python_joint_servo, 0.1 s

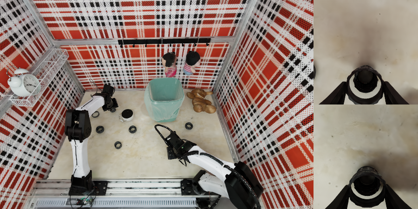R joints 41 64 30 -38 9 30, 184 -179 41, 33 9 -94, 18 -98 -3, 55. L joints -7 128 103 -40 -12 -26, 533 274 53, 42 16 -89, 37 -93 1, 55. Camera -129 -86 890, 63 1 -78, 0 -100 -2
right.servo_j([0.724, 1.117, 0.528, -0.657, 0.152, 0.515])
right.gripper.move(0.055)
left.servo_j([-0.124, 2.240, 1.798, -0.700, -0.206, -0.461])
left.gripper.move(0.055)

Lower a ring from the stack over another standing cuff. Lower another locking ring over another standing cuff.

right.servo_j([0.731, 1.179, 0.535, -0.658, 0.151, 0.523])
right.gripper.move(0.014)
left.servo_j([-0.128, 2.283, 1.808, -0.701, -0.212, -0.463])
left.gripper.move(0.014)
